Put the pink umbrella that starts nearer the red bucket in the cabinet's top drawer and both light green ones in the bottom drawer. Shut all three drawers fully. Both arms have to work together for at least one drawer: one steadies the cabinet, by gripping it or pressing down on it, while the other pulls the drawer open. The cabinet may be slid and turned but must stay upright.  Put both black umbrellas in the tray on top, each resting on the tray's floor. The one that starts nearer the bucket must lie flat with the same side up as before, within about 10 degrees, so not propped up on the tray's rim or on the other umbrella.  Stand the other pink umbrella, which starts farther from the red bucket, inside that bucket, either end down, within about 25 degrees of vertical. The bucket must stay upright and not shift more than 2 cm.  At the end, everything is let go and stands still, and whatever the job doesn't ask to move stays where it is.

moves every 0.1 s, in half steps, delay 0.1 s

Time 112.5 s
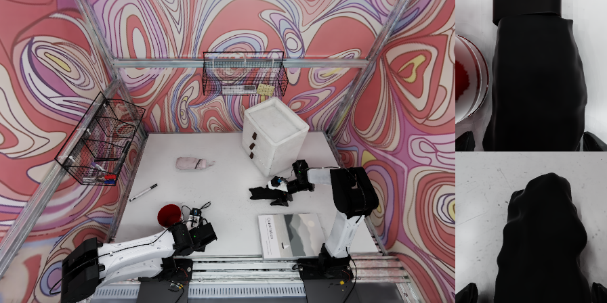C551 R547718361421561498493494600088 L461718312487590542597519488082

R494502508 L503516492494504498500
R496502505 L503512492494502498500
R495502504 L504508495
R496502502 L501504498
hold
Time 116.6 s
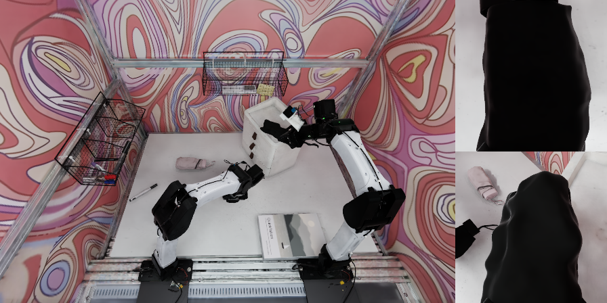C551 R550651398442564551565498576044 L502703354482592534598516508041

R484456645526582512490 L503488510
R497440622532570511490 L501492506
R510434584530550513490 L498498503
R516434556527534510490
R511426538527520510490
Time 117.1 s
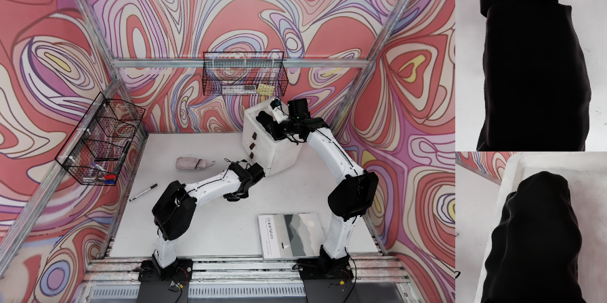C551 R546656414462564567586497551044 L503701355483592534598515508041

R506424532528514509490
R503424530528510509490 L498498503
R500424530528510509490 L498498503
R498430526527506507490
R497440520522504507490
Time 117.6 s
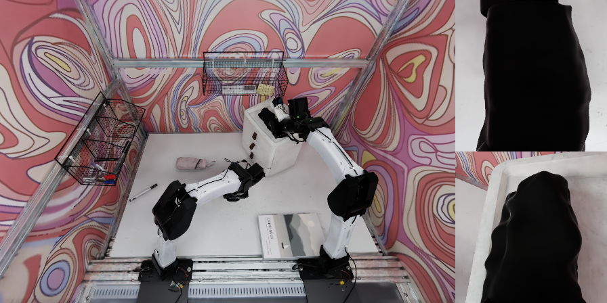C551 R548651417466560573589496545044 L503702355482592535598516508041

R496458512516502505490
R496472505510500503490
R498482499506500502490
R500486497
R501490496
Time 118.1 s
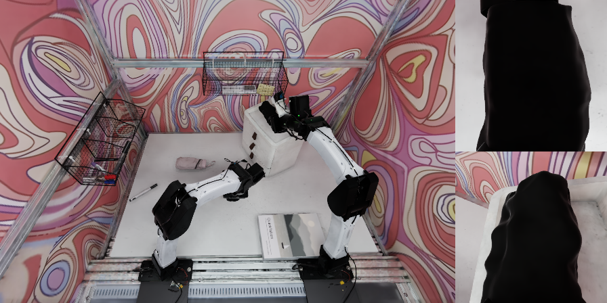C551 R547648419466555577590495544044 L503702355482592535598516509041

R502492494
R502492494
R501492496
R501498496
R501504498
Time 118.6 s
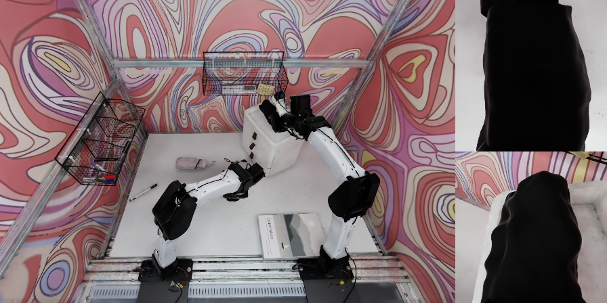C551 R548646419466553577590495544044 L503702355482592535598516509041

R500506500
R500506500
R500506500
R500506500
R500506500
R500506500
R500506500
R500506500
R493520502495498496490 L501522498
R487534508492496497490 L500546500
R482550514489496494490 L498572499
R479566522486496492490 L501590498
R481572526484496491490 L503590502
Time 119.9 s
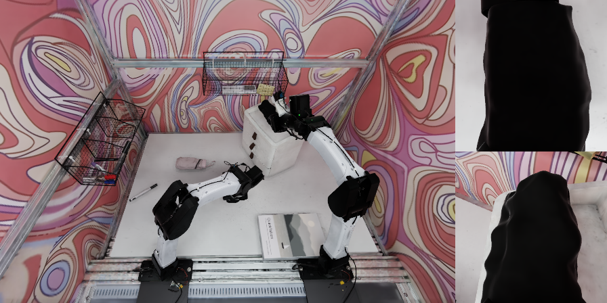C551 R546647419465554576589495544044 L502709355481592535598517509041

R486574522484498491490 L505582504
R492558514488498493490 L506552505
R496538509492500494490 L506528505
R497526508495500496517 L505514504502500497535
R497524508496498495517 L502512501500500500535
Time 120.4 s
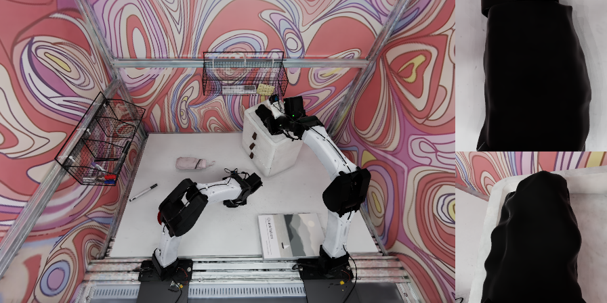C551 R545653421466559573589495545045 L503718355482592536598516509044

R498526509495498496515 L498512496499500502530
R497530508494498495500 L494514491
R499540504492498494500 L494514491
R500544503489500494500 L494514491
R500536500491500496500 L496512492
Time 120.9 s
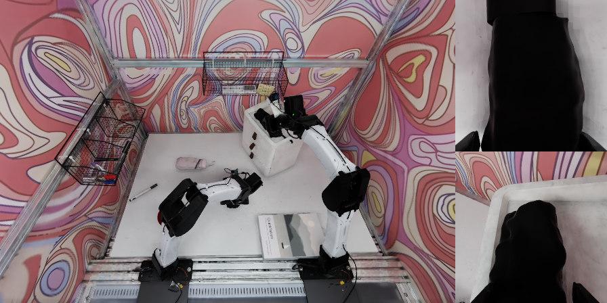C551 R544653422466558574589495545059 L503718356483591537598515509074

R502526497492500497500 L498510493
R502516494494500498500 L499508494
R502510494 L501504496
R501508496 L502502497
R501506496
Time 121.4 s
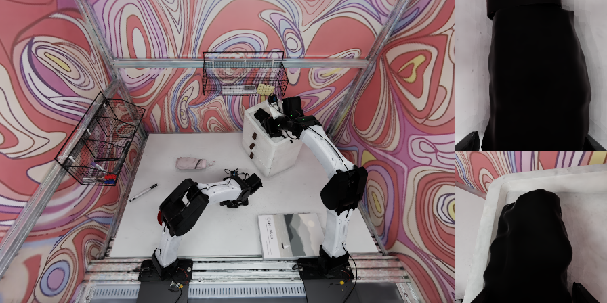C551 R544655422466560572589495546059 L503719356482591536598516509074

R501506498
R501504498
hold
hold
hold
